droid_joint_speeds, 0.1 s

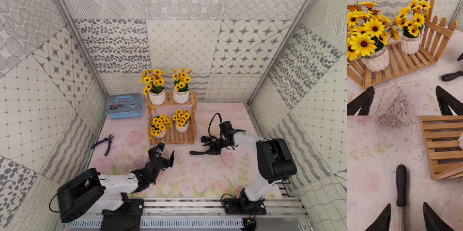R joints 11 99 53 -31 -40 -73, 296 -142 56, 6 66 -74, 100 -5 3, 50. L joints -55 72 14 36 -34 -11, 257 100 122, 89 -32 -32, -34 -94 0, 94. Camera -108 57 884, 63 -1 -78, 0 -100 0

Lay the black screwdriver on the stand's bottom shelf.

[-0.01, 0.02, 0.01, 0.00, -0.03, -0.04, 0.49, -0.01, 0.00, -0.01, 0.00, -0.01, 0.00, 0.00]
